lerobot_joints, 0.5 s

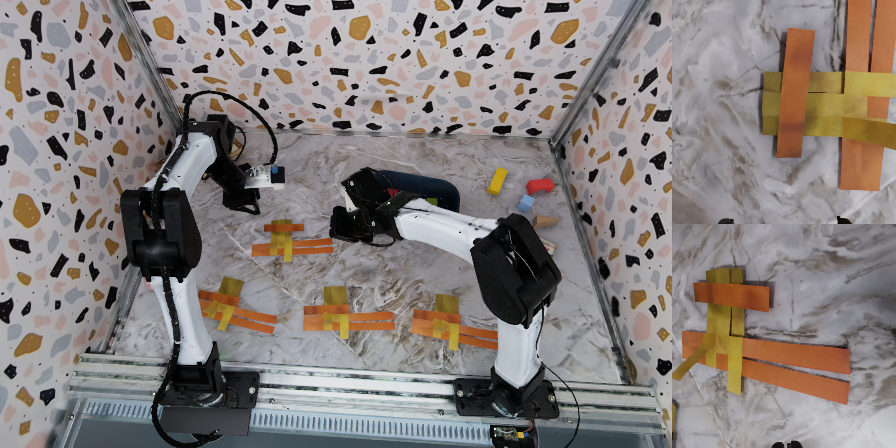R joints 42 112 79 -21 -15 44, 343 54 97, 26 55 -79, 12 -83 -54, 0. L joints -1 119 103 -71 19 81, 409 247 115, 4 -33 -94, -99 -14 1, 41. Camera -143 18 893, 54 3 -84, 3 -100 -2
{"right_j1.pos": 41.6, "right_j2.pos": 111.9, "right_j3.pos": 78.9, "right_j4.pos": -21.5, "right_j5.pos": -14.6, "right_j6.pos": 43.8, "right_grip.pos": 0, "left_j1.pos": -0.5, "left_j2.pos": 119.5, "left_j3.pos": 102.9, "left_j4.pos": -71.3, "left_j5.pos": 19.0, "left_j6.pos": 80.9, "left_grip.pos": 45}

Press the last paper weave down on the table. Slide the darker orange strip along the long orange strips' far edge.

{"right_j1.pos": 42.6, "right_j2.pos": 117.3, "right_j3.pos": 78.7, "right_j4.pos": -15.6, "right_j5.pos": -14.2, "right_j6.pos": 44.5, "right_grip.pos": 0, "left_j1.pos": -2.7, "left_j2.pos": 120.2, "left_j3.pos": 96.0, "left_j4.pos": -63.3, "left_j5.pos": 18.9, "left_j6.pos": 79.8, "left_grip.pos": 47}
